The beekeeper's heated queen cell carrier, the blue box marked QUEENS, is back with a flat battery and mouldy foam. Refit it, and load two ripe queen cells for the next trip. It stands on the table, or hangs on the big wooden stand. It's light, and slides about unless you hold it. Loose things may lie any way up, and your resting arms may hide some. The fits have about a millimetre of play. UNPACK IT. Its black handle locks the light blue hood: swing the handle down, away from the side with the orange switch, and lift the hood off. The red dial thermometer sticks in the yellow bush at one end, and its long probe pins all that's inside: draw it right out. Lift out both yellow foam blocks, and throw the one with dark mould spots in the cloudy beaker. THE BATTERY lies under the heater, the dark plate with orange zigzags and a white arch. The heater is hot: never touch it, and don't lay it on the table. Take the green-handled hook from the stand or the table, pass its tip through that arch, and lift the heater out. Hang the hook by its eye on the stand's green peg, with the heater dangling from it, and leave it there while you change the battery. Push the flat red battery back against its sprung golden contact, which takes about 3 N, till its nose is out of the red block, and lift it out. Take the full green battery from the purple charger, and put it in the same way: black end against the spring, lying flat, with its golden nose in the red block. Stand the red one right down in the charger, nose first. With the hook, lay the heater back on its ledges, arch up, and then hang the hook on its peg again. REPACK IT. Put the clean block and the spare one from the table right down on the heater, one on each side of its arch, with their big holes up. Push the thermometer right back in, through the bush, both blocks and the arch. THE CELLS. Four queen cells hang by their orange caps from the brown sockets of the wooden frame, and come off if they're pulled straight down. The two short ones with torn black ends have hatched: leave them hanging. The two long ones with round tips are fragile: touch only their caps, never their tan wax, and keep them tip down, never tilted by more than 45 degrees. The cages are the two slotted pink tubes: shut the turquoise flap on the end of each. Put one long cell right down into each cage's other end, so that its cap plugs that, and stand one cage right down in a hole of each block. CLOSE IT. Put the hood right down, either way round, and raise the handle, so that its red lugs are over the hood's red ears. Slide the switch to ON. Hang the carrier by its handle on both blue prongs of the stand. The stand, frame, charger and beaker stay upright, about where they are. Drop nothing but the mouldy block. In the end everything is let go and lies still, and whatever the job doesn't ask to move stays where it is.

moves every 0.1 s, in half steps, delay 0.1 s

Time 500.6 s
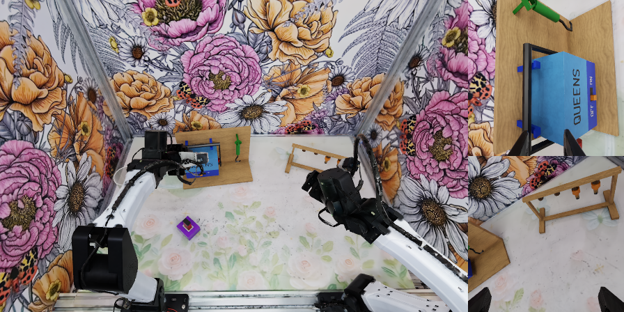C550 R565662356507557582587537467091 L460669387540560570510573432030

R444516528513494495500
R444516528514492494500
R438516530515490492500
R422526531516488490500
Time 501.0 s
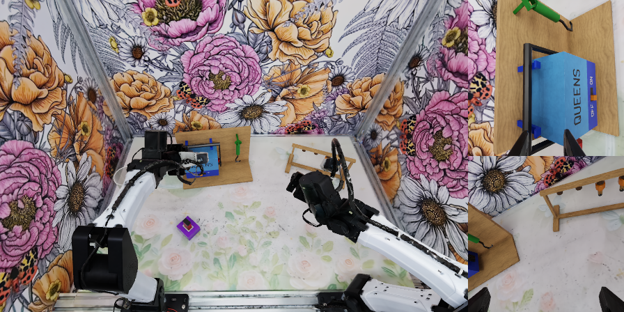C550 R555666359503553585590536474092 L460669387540559570510573432030

R441522524512490490500
R444520524513490491500
R440516526515490492500
R424526527514486489500
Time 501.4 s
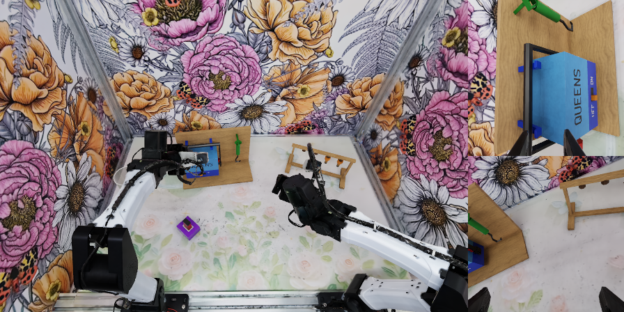C550 R544671363499550587592533482092 L460669387540559570510573433030

R440524522512490490500
R443522521512490490500
R439520524514490489500
R424528527515486487500
